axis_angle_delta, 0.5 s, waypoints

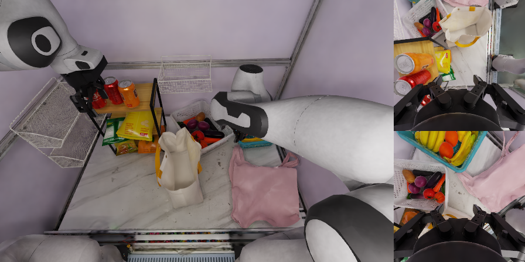R 452 -219 264, 3 7 -100, -81 -58 -7, 78. L 427 258 470, 2 -6 -100, -100 6 -2, 85. Camera -33 -81 881, 63 1 -77, -1 -100 -2

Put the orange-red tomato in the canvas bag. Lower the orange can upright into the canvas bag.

right position: 6.8 6.3 -6.0; rotation: 0.11 -0.01 0.99 25.8; gripper: 7.9
left position: 12.7 -4.1 3.9; rotation: -0.81 0.36 -0.47 4.2
